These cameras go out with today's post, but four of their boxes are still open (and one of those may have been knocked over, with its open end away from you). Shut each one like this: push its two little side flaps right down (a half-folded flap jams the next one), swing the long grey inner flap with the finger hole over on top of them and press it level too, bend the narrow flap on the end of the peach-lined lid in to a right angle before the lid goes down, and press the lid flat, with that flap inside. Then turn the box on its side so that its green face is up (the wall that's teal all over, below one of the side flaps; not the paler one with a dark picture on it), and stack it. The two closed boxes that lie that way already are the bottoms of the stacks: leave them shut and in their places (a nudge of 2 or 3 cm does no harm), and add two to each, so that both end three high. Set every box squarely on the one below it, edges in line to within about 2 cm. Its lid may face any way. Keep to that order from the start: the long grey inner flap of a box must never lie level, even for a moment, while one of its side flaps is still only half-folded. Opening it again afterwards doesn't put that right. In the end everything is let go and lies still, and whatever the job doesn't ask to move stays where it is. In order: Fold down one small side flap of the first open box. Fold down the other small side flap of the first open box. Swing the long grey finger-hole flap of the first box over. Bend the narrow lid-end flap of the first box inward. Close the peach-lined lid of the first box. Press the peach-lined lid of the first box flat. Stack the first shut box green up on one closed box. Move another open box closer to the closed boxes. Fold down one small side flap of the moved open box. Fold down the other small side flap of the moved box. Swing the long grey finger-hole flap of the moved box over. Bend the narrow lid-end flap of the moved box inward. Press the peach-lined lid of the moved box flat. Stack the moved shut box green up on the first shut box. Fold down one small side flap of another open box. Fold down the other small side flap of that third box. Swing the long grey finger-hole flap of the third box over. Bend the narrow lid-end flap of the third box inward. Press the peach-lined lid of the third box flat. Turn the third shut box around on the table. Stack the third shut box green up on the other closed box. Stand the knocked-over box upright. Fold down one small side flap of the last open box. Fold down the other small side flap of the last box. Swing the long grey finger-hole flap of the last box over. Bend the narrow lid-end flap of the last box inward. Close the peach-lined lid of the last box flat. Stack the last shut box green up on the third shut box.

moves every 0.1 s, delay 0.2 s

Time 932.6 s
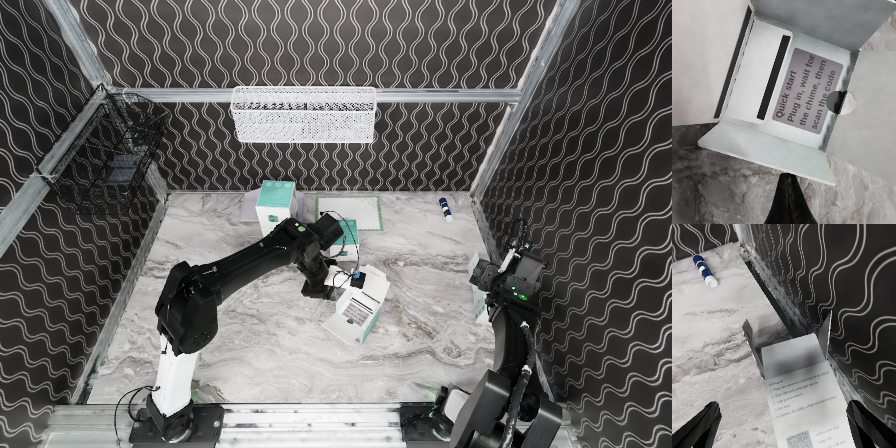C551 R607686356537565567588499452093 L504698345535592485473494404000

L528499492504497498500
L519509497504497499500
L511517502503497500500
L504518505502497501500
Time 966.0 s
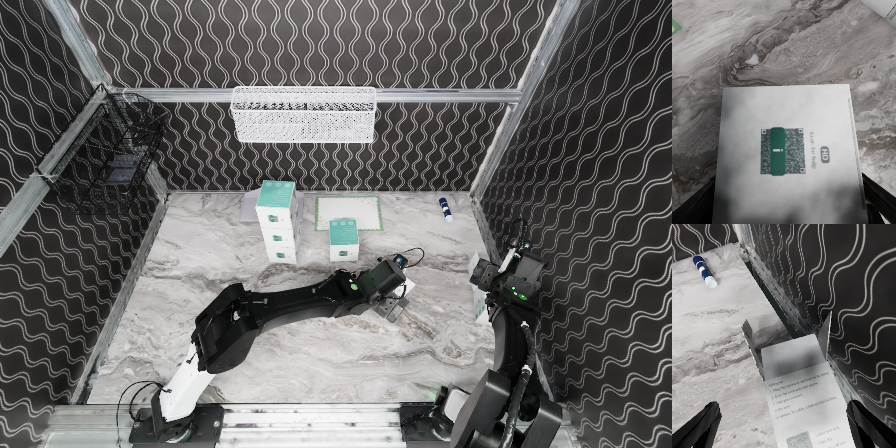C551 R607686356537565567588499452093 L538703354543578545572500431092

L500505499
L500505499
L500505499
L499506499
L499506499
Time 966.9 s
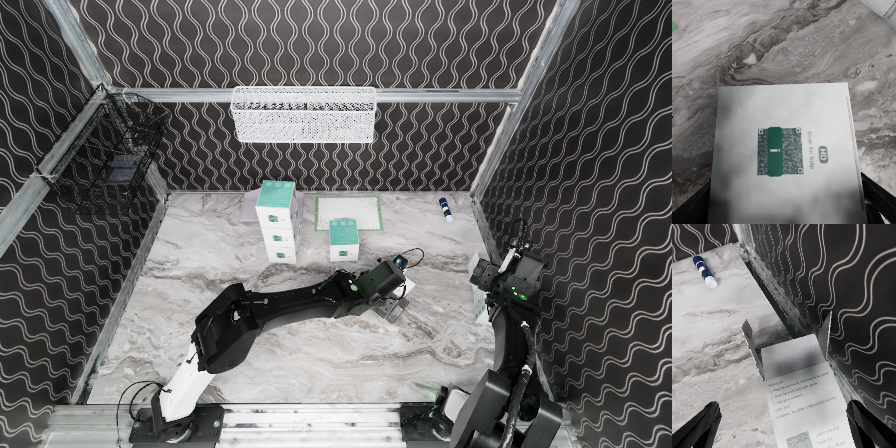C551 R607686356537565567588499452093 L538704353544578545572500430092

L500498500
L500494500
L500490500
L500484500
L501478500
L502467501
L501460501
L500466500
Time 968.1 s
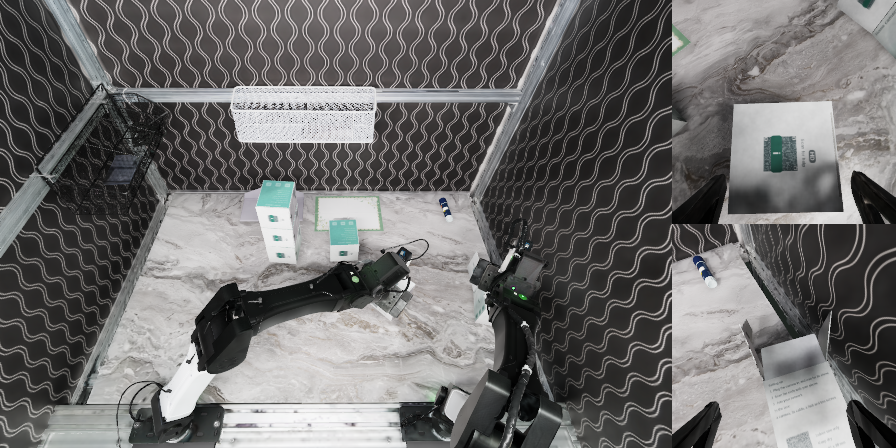C551 R607686356537565567588499452093 L538697354543579544572500430092

L499485500
L500485500
L501486501
L501491501
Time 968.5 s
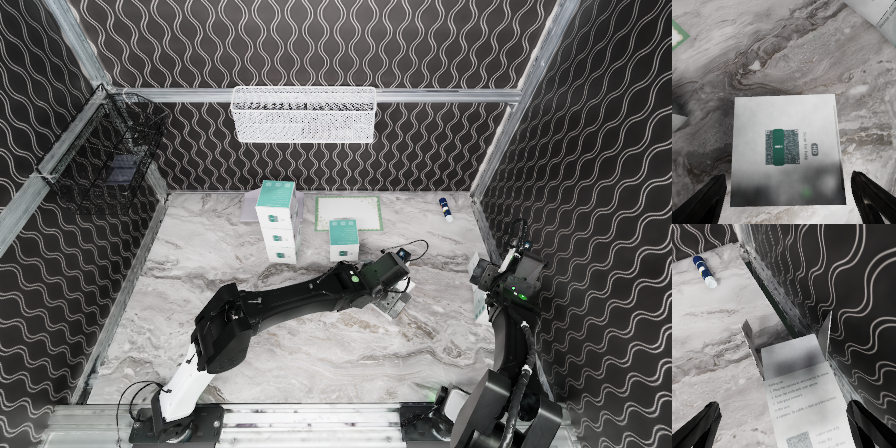C551 R607686356537565567588499452093 L538696353542580544572501430092

L500498500
L500503500
L500504500
L500504500
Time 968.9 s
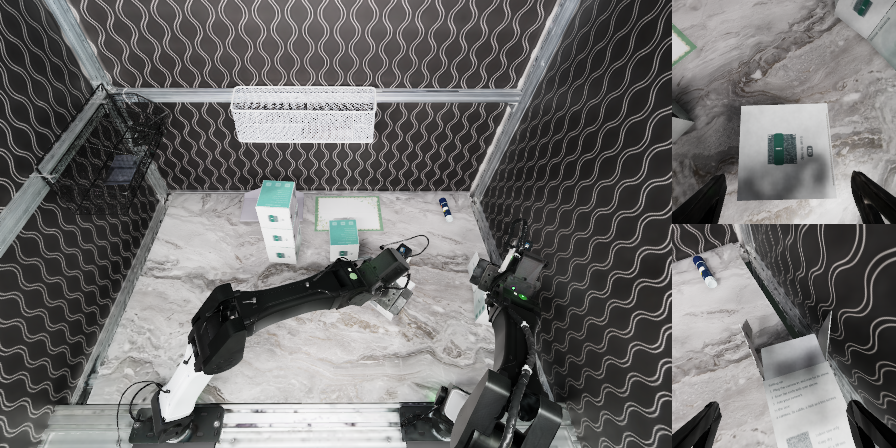C551 R607686356537565567588499452093 L538692353544578545572500430092

L500504500
L500504500
L500504500
L500503500
L500503500
L500503500
R483509496495503511500 L482496499497501504500
R466518492489505521500 L463490497495502507500
R449518491484507527500 L441483495492502510500
R438514491482507530500 L424476494491502511500
R434510488480508530500 L419473493490501511500
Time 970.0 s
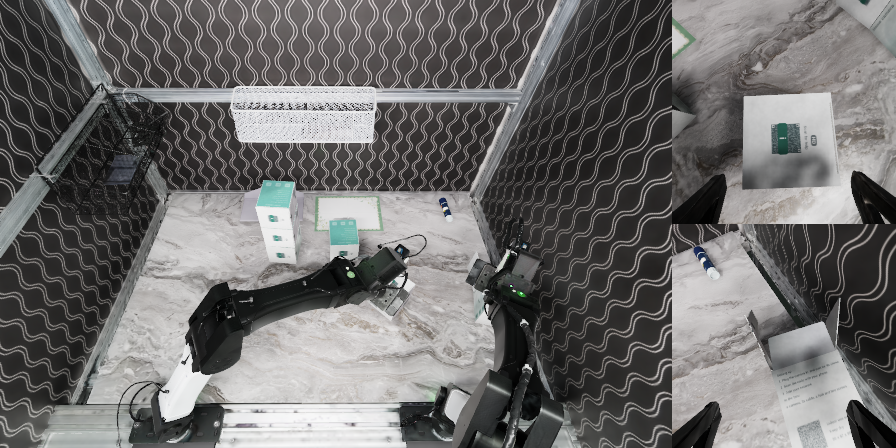C551 R603688355531571563587505451093 L533692353541581542571500429092

R433508485478508529500 L418479489490501511500
R431507483476509527500 L418485486489501511500
R430505481474509526500 L417490484489501511500
R430503479473509523500 L419489484490500509500
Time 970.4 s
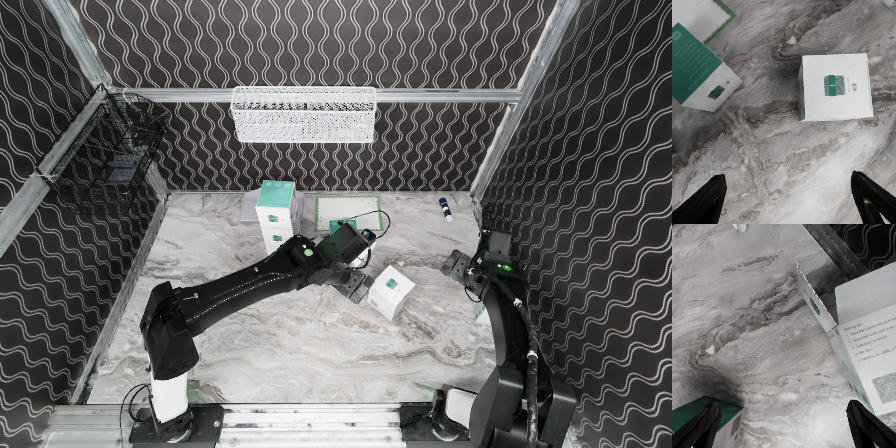C551 R583688357512585551583520447093 L510680353536586537572500430092

R432501478472509520500 L420487484491499508500
R436501477473509516500 L429489485493498506500
R442500478475508513500 L437492486494498505500
R453501481479506509500 L451497489495497504500
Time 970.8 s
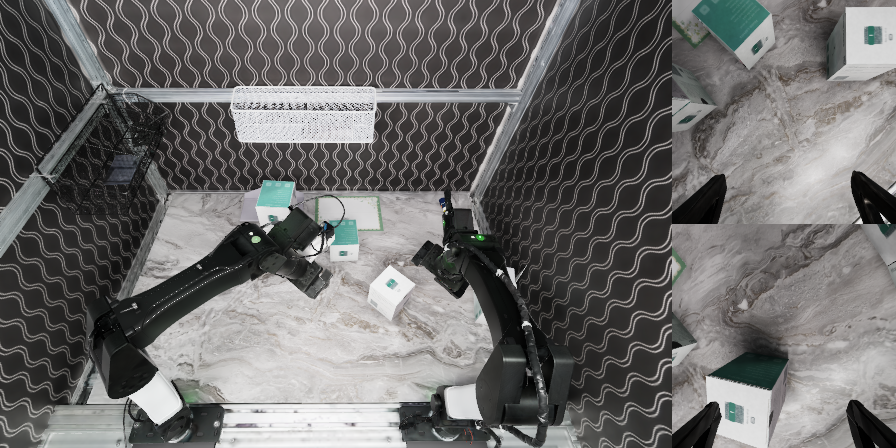C551 R561687357495594533576525440093 L486672351530589533574500433092

R463500485484505506500 L461500492495497504500
R477505490489503503500 L477505494496498503500
R486511495494501502500 L487509494496500503500
R494513493494500500500 L493511494496501503500
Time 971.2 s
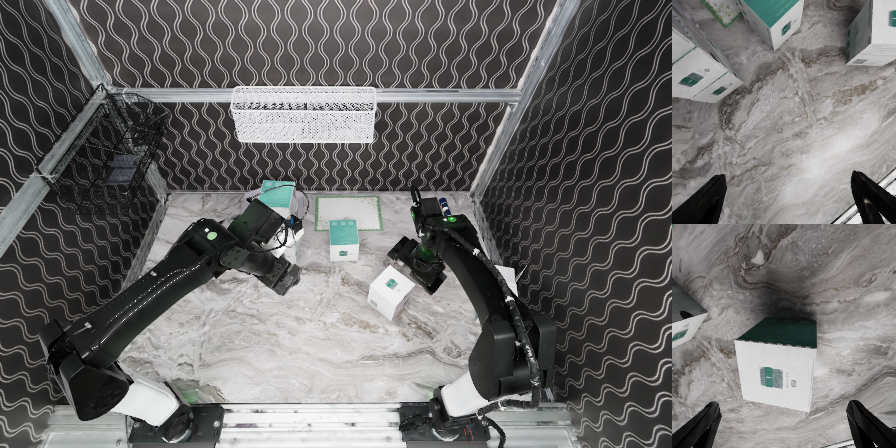C551 R547686357487597520572523434093 L471666350528590534577500437092

R495514491494500500500 L495510495496501503500
R496514488493499500500 L495509496496500503500
R497513488493499499500 L495509496496500502500
R497510489493499499500 L496508497497500502500
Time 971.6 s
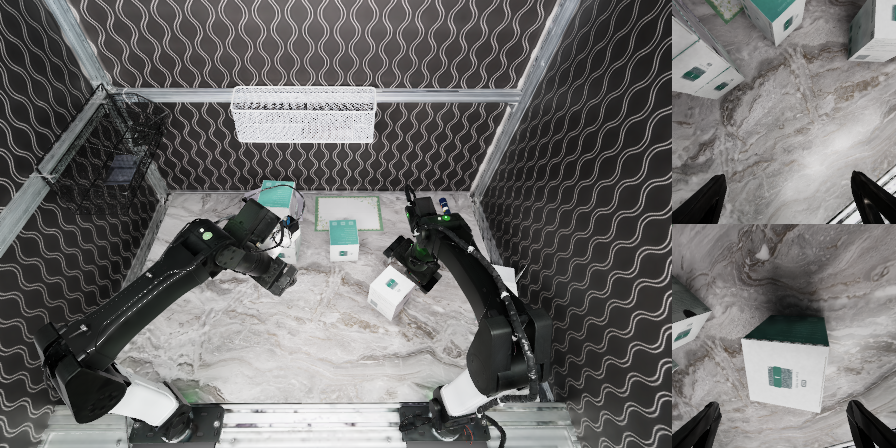C551 R545687357487597519571523433093 L470667349528590533577500436092

R497509489494499500500 L497507498
R497509489494499500500 L499504500
R498508489494499500500 L500502501
R498507489494500500500
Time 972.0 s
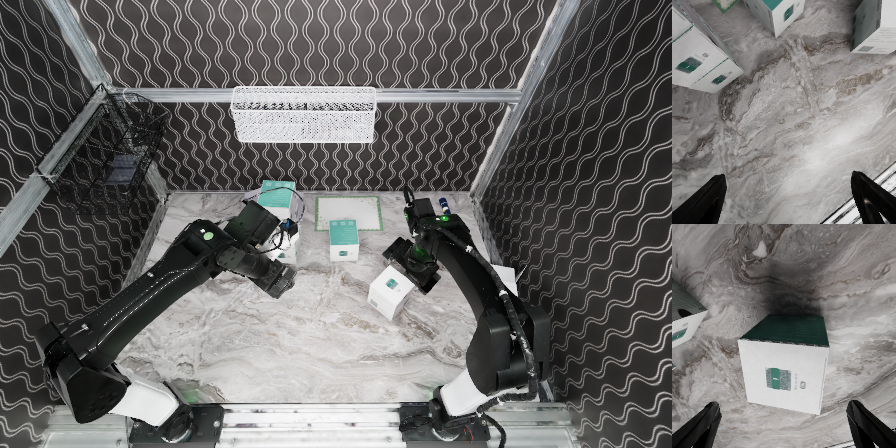C551 R545688357487597518571522433093 L468669348526591531577500436092

R499506491495500500500
R500504492496500500500
R500502495
R500500497
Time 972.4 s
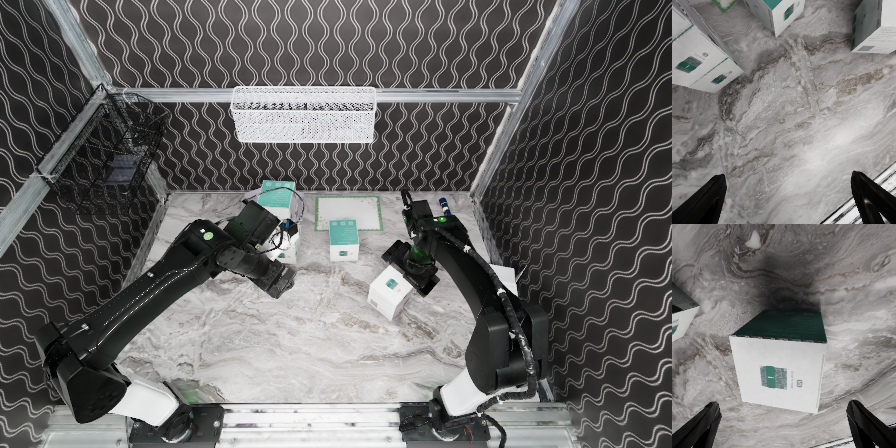C551 R544690356487598515571520433093 L468669348526592531577500436092

hold
hold
hold
hold
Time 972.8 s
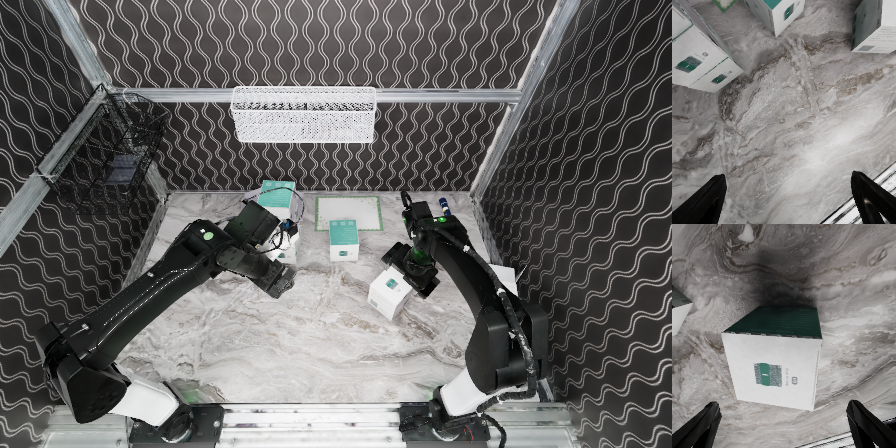C551 R544690354487598513571519432093 L468669348526592531577500436092

R496508502
R491516502
R492520502
R495518506
R497512510504501500500
R496508512504501500500
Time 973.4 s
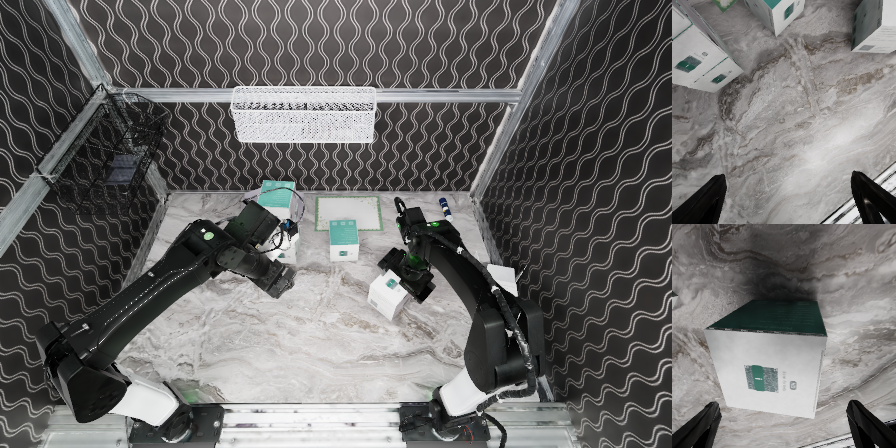C551 R542695353487599510572516433093 L468669348526592531577500436092

R495505513504501500500
R494503513503501500500
R495502512
R495500512503500500500
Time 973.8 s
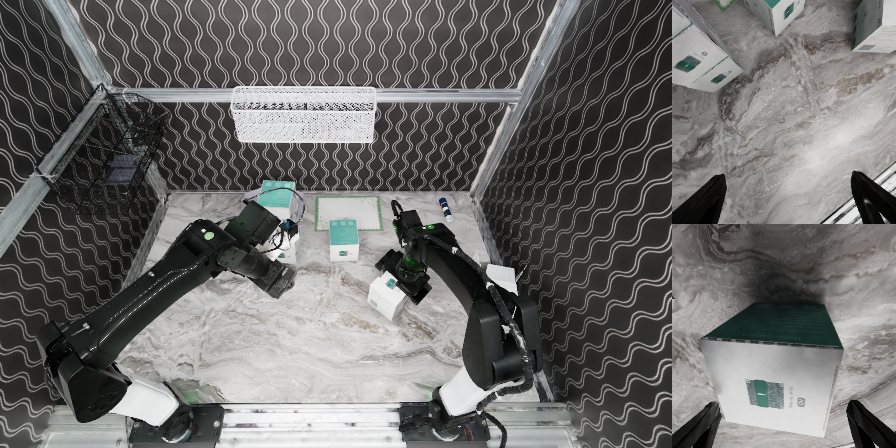C551 R541698354487599511572517432093 L468669348526592531577500436092

R497502511503500499500
R498503510503500499500
R499505510501501496500
R501506508498501494500
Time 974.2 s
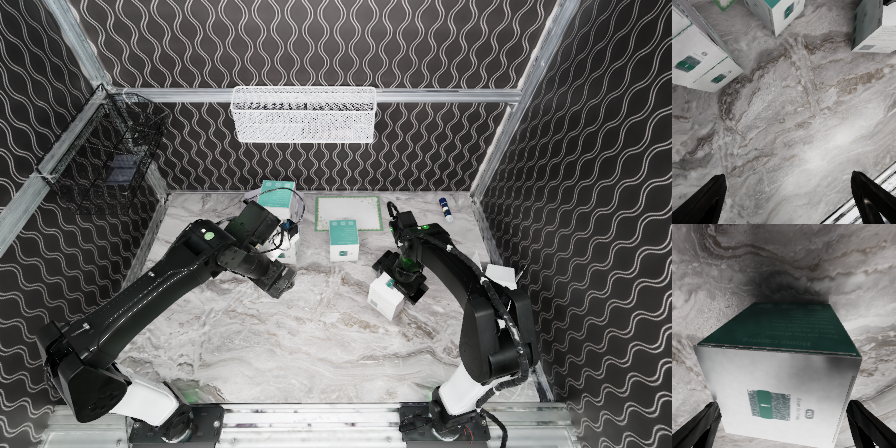C551 R539701355487599509572516432093 L468669348526592531577500436092

R502505508497501493500
R504503508497501492500
R505501506496501490500
R505502504494501489500
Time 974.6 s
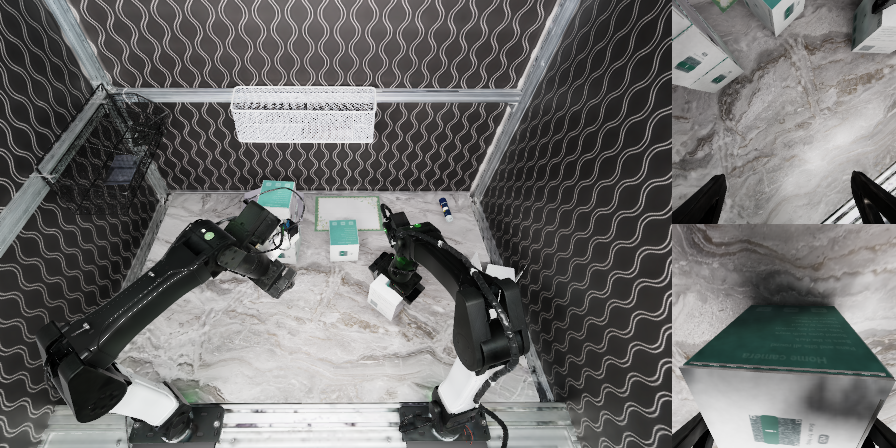C551 R538704356490599505572510432093 L468669348526592531577500436092

R505500503496501491500
R505498503499501494500
R505495503501501496500
R505494504501500497500
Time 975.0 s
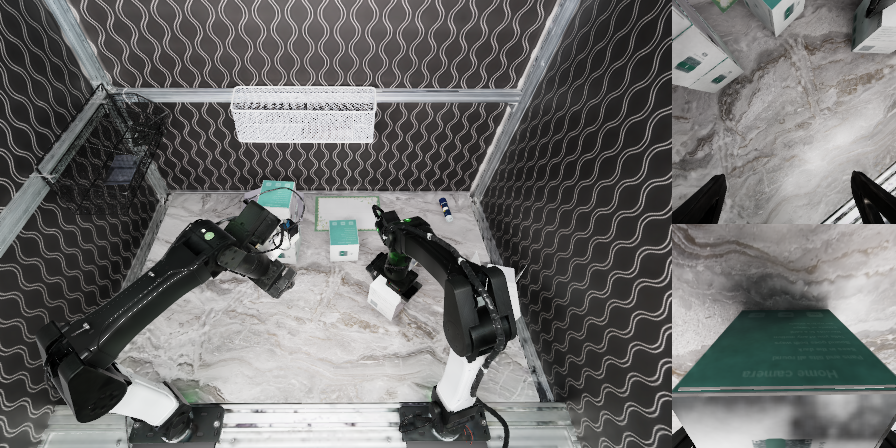C551 R538706356498600498573500431093 L468669348526592531577500436092

R504494504502500497500
R504494504
R503496503
R502497502
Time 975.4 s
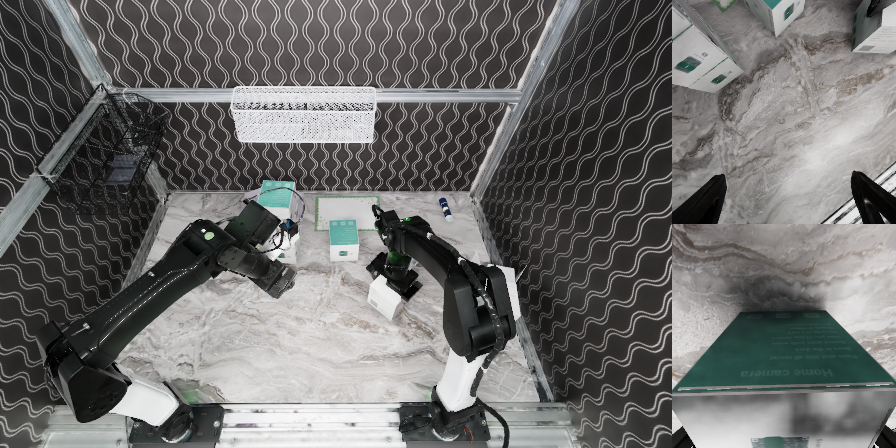C551 R539706356499600498572499431093 L468669348526592531577500436092

R501497502
hold
hold
hold
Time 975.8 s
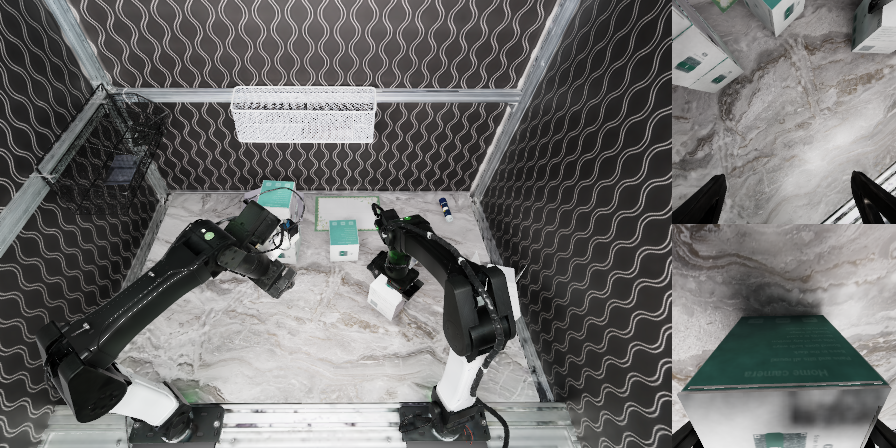C551 R540705357501600500573499431093 L468669348526592531577500436092

hold
R500499499499500501495
R500498498499500501495
R500492499500500501490
R500485500501500501490
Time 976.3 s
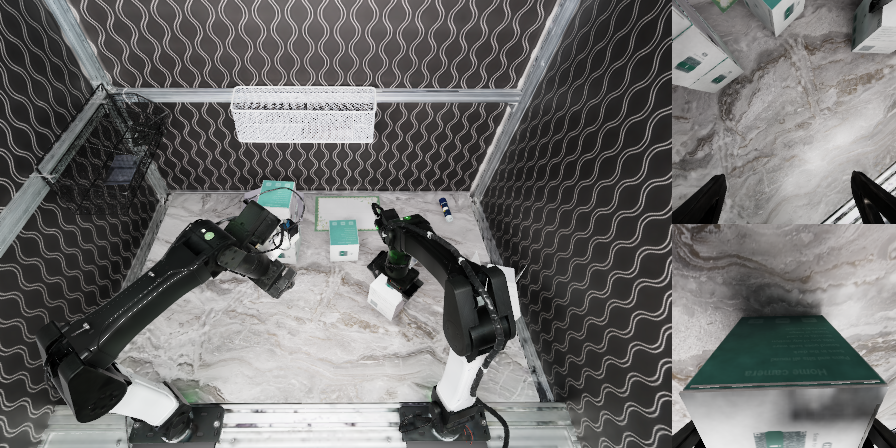C551 R540705357501600499573499431090 L468669348526592531577500436092

R500477498501500501490
R500469497502500501490
R501463502504499501490
R502458507507499500490
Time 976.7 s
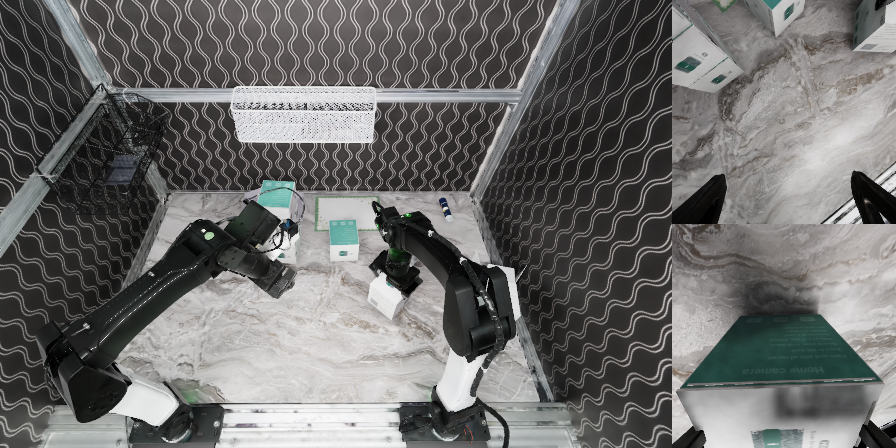C551 R540702357502600498573498431082 L468669348526592531577500436092

R505456530523494496495
R508458550538489491495
R512454561548487487495
R513449570553487485505
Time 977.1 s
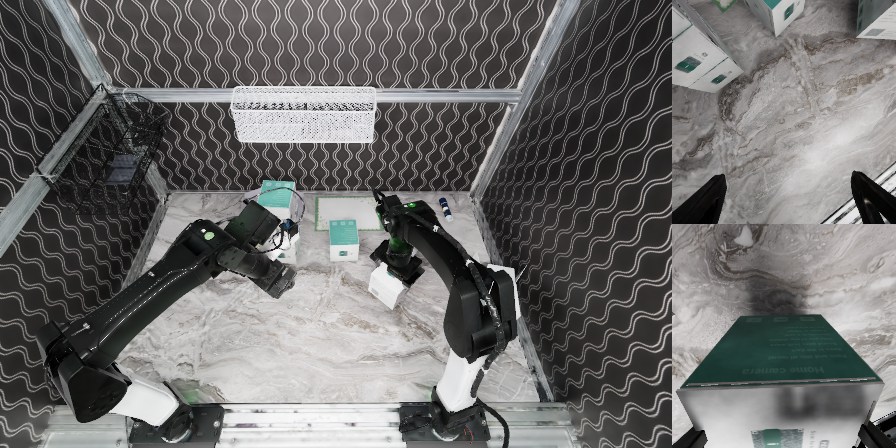C551 R540693361503600507574502432081 L468669348526592531577500436092

R513446571554490483500
R512442572555492482500
R508438567555495482500
R505431564555497483500
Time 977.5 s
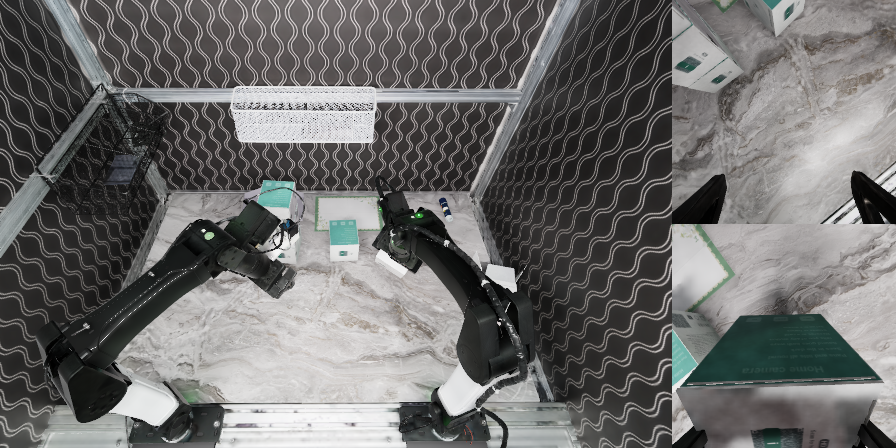C551 R544685374513588545583515446081 L468669348526592531577500436092

R498423557556498486500
R493416551557498488500
R485417543555497490500
R478418537554496491500
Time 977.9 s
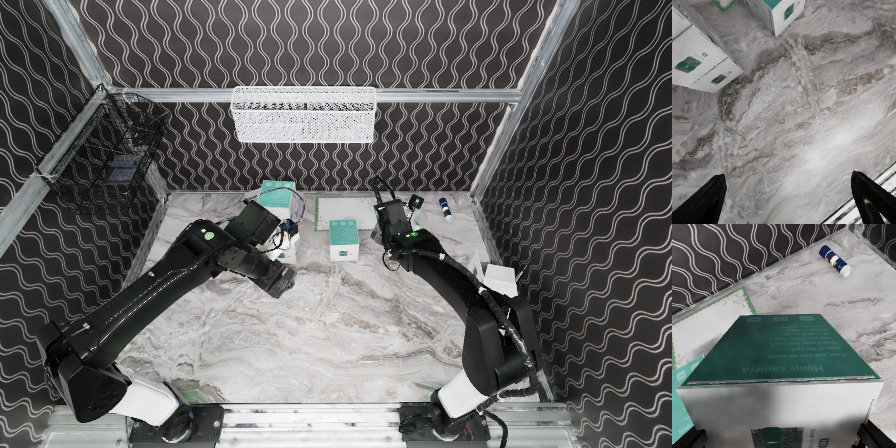C551 R544680387521564574590516460081 L468669348526592531577500436092

R469419528552494493500
R463423521551492494500
R454435513547489494500
R448443507545486494500
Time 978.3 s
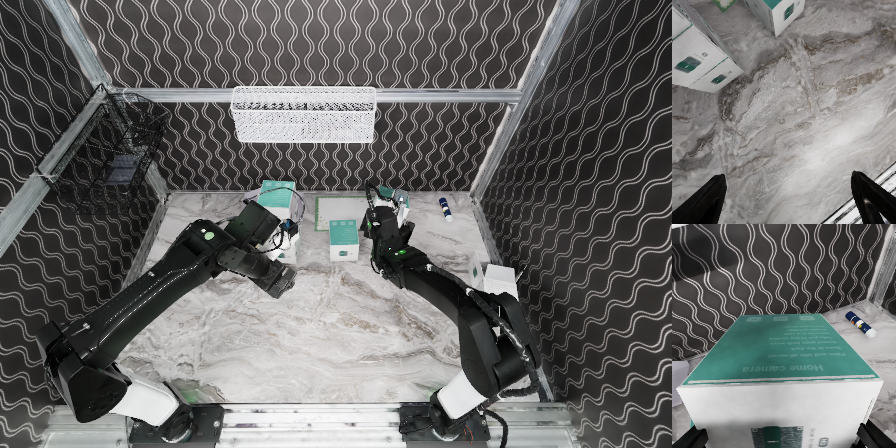C551 R536671396518533593596515476081 L468669348526592531577500436092

R448452502542486496500
R451457498539486497500
R461461495535489501500
R471462493531491504500
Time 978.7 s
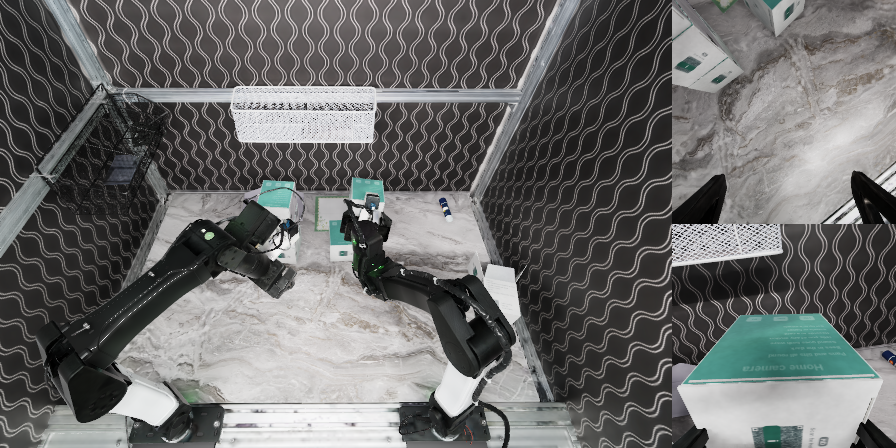C551 R520671399506510599600507494081 L468669348526592531577500436092

R486468494526495507500
R496475494522497509500
R502483495518499510500
R502488495516499509500
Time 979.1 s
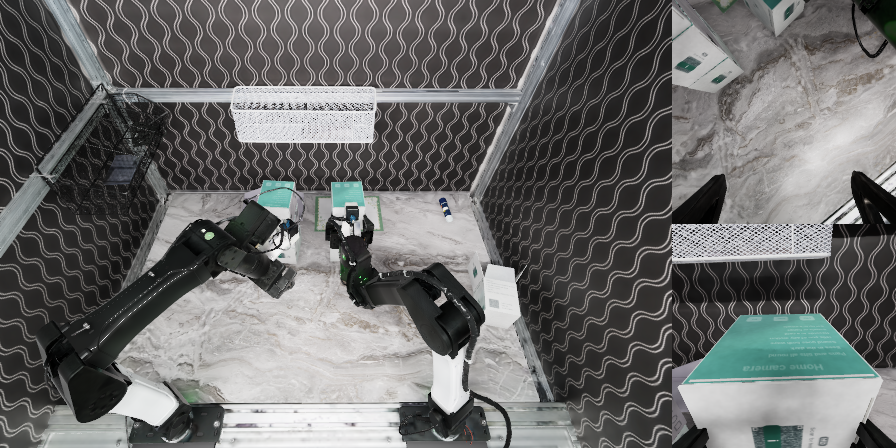C551 R510676399497499600600501503081 L468669348526592531577500436092

R502491496514499507500
R502493496512499506500
R502500496507499503500
R502506496503499501500
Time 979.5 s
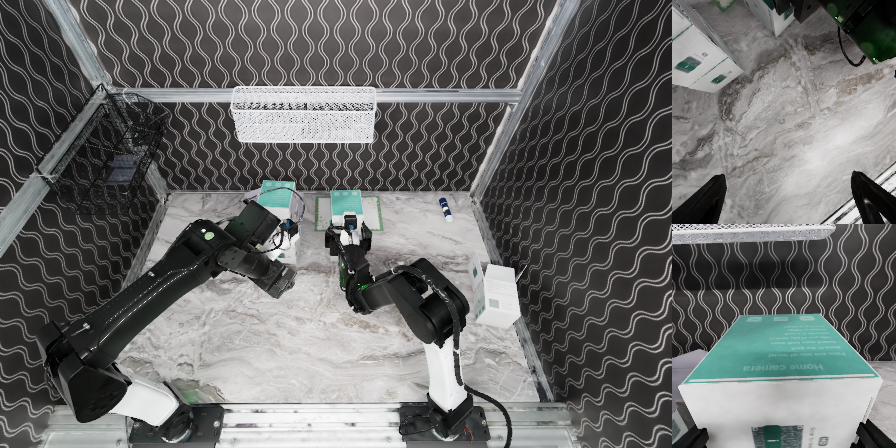C551 R509686400497499600600500503081 L468669348526592531577500436092

R502505496503499501500
R502506496502498500500
R502504496503498500500
R501503496503498500500
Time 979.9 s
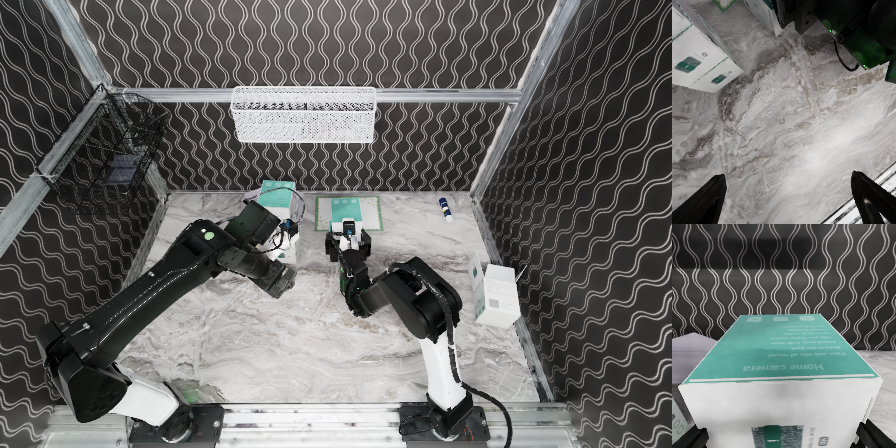C551 R510692399497503600600497503081 L468669348526592531577500436092

R502502496
R502502497
R502502497
R502502497
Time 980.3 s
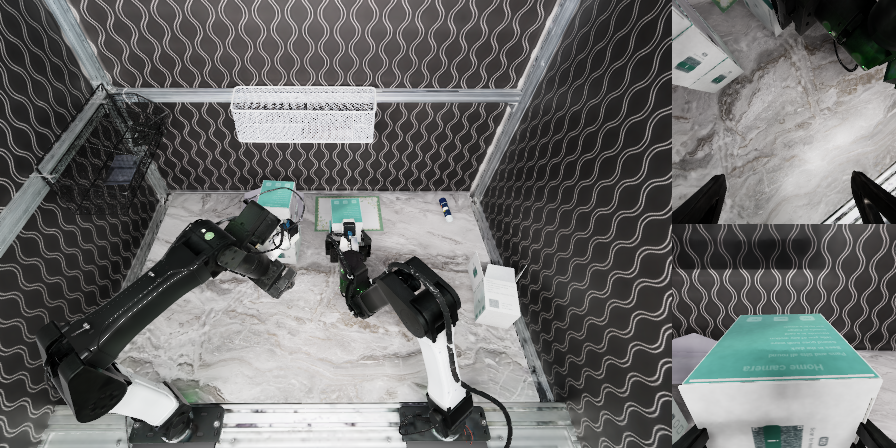C551 R510692399497503600600497503081 L468669348526592531577500436092

R502501497
R501501498
hold
hold
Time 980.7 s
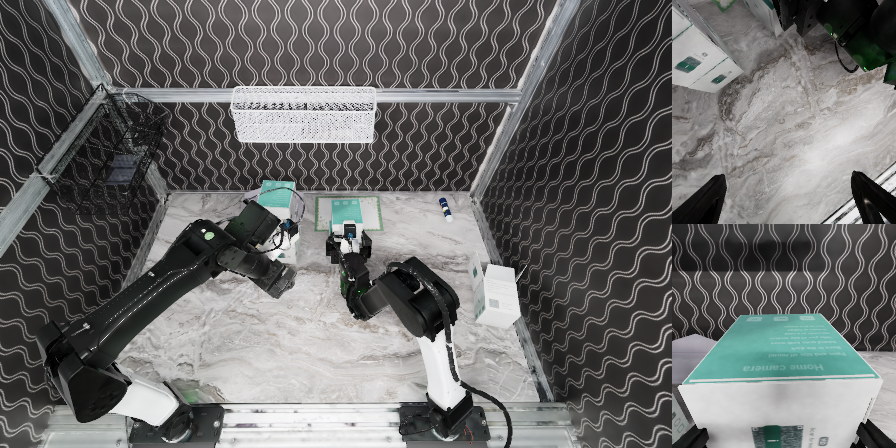C551 R510693398496501600600498504081 L468669348526592531577500436092

hold
hold
R500500500499500500514
R500500500499500500511
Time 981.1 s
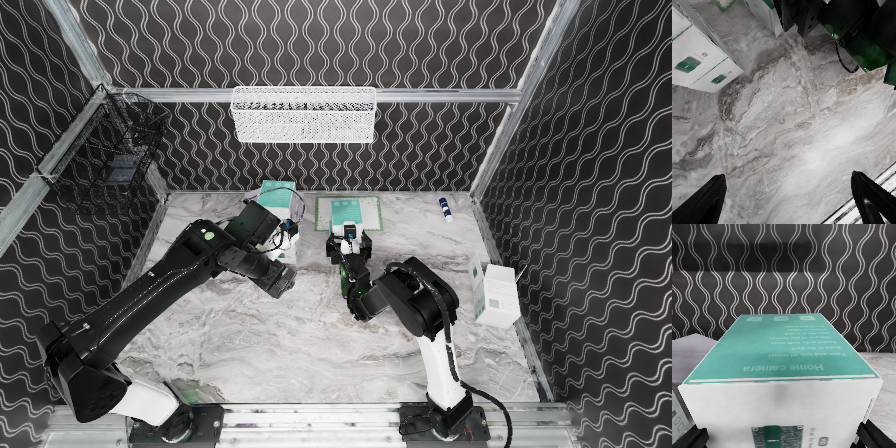C551 R510693398496500600600497504081 L468669348526592531577500436092

R500500500500500501508
R500497501
R501496501
R501496501
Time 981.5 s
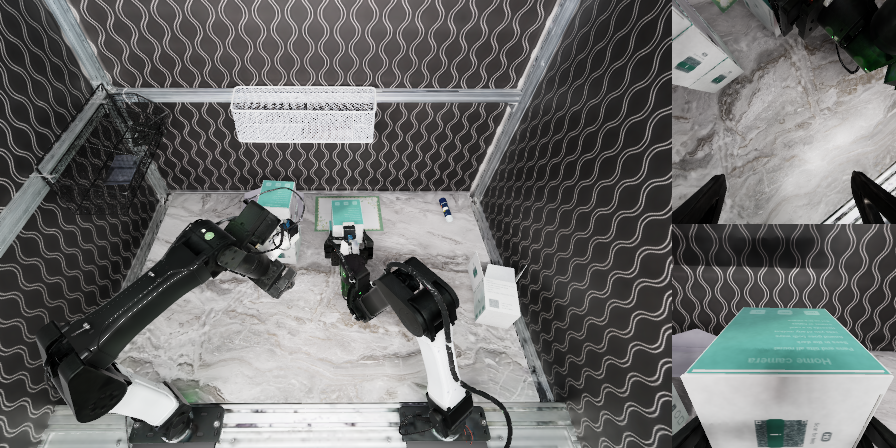C551 R510694398495502600600496505091 L468669348526592531577500436092

R501495501
R500495501
R500496501
R501496501
R501496501
R500496501
R499496501
R499497501
R500497501
R500498501
R500498501
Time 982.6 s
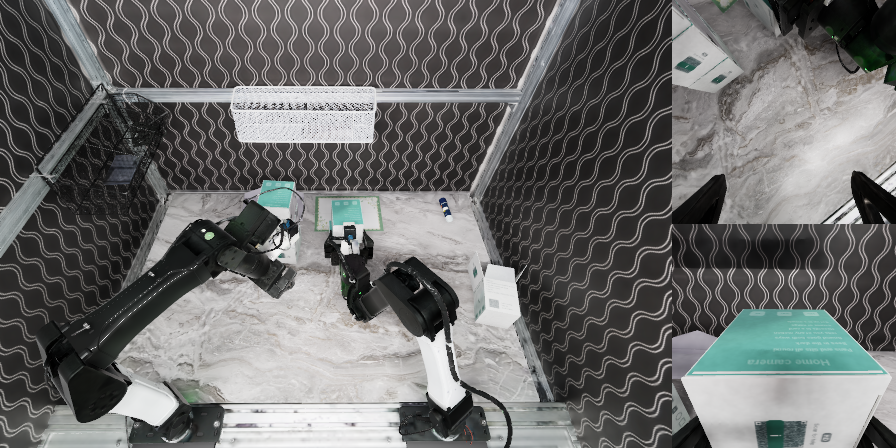C551 R510694398495501600600497505091 L468669348526592531577500436092

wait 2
R500495500
R500490500
R500480500
R500470500
R500456500
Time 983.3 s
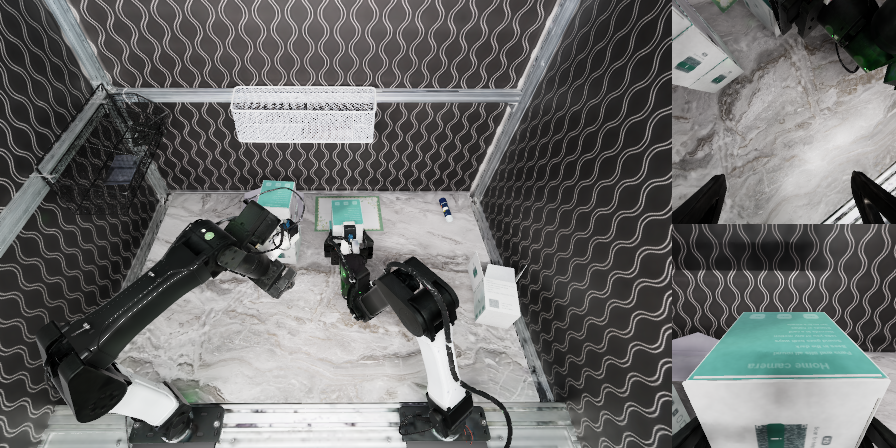C551 R510693398495501600600497505091 L468669348526592531577500436092

R501445500
R501447499
R501456498
R501476498496500497500
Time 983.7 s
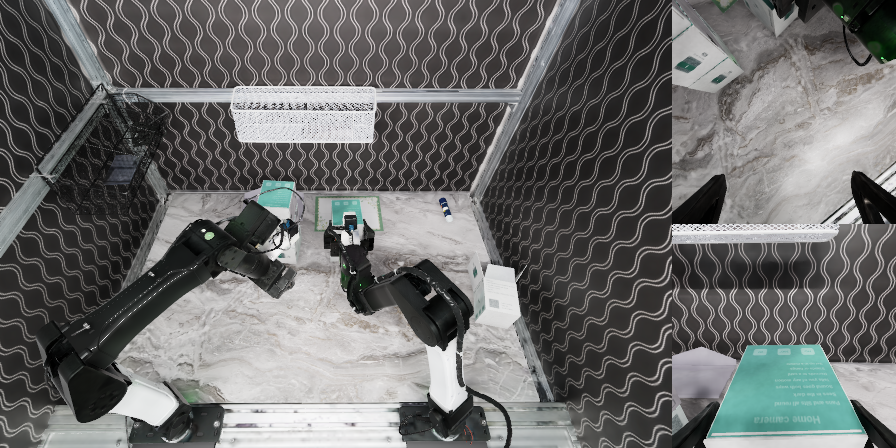C551 R510681399495498600600499505091 L468669348526592531577500436092

R501491498495500496500
R502500498496500497500
R502499497497500498500
R502495497
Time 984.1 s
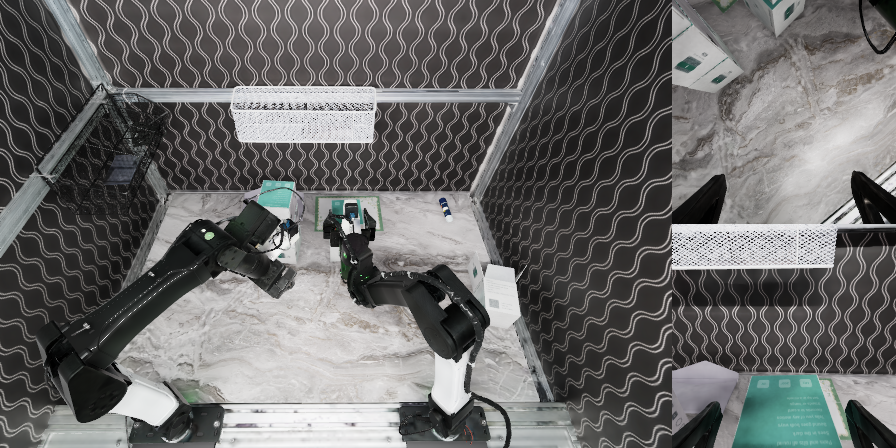C551 R509673399495499600600498505091 L468669348526592531577500436092

R502495497
R502493498
R502494498
R501497499
